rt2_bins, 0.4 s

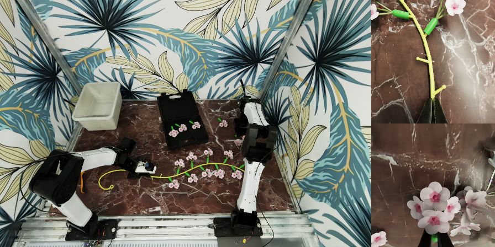R 443 -389 40, -4 -2 -100, -100 -4 4, 9. L 230 96 14, -13 -62 -77, -97 22 -2, 4. Camera -99 -74 880, 60 -2 -80, -2 -100 1

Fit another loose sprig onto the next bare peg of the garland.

0 106 156 133 124 110 149 249 128 128 128 128 127 129 255
